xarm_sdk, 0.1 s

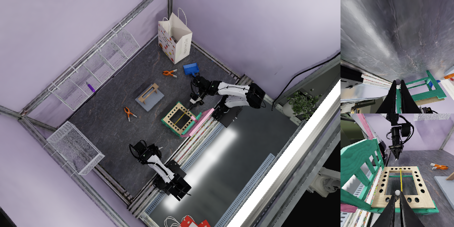R 161 -94 159, -3 96 -29, 100 1 -4, 9. L 147 229 65, 3 -41 -91, 92 -34 19, 9. Camera -11 290 1498, 18 -20 -96, -74 -67 0
right.set_servo_cartesian([160.5, -94.2, 158.7, -171.9, -72.7, 83.0])
right.set_gripper_position(81)
left.set_servo_cartesian([147.3, 229.1, 64.7, 168.5, 21.4, 65.6])
left.set_gripper_position(82)

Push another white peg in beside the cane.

right.set_servo_cartesian([170.2, -93.2, 152.6, -177.5, -71.6, 86.5])
right.set_gripper_position(0)
left.set_servo_cartesian([151.6, 206.3, 89.8, 153.5, 19.4, 40.2])
left.set_gripper_position(0)
